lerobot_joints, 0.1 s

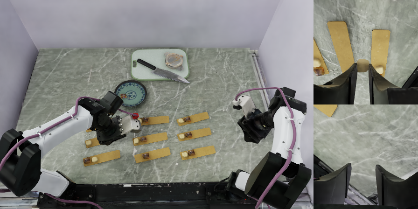R joints -27 71 57 -71 -22 -74, 190 -368 129, 25 29 -92, 74 -67 -1, 40. L joints -35 82 54 -52 9 41, 194 159 76, 4 -23 -97, -98 -22 1, 19. Camera -179 6 955, 52 -3 -85, -2 -100 3
{"right_j1.pos": -27.4, "right_j2.pos": 70.8, "right_j3.pos": 56.8, "right_j4.pos": -71.0, "right_j5.pos": -21.7, "right_j6.pos": -74.2, "right_grip.pos": 45, "left_j1.pos": -35.2, "left_j2.pos": 81.8, "left_j3.pos": 53.5, "left_j4.pos": -52.1, "left_j5.pos": 9.3, "left_j6.pos": 40.9, "left_grip.pos": 22}

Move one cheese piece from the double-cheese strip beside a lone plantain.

{"right_j1.pos": -27.5, "right_j2.pos": 70.8, "right_j3.pos": 56.8, "right_j4.pos": -71.0, "right_j5.pos": -21.7, "right_j6.pos": -74.2, "right_grip.pos": 45, "left_j1.pos": -44.8, "left_j2.pos": 84.7, "left_j3.pos": 56.3, "left_j4.pos": -50.4, "left_j5.pos": 6.7, "left_j6.pos": 29.1, "left_grip.pos": 20}
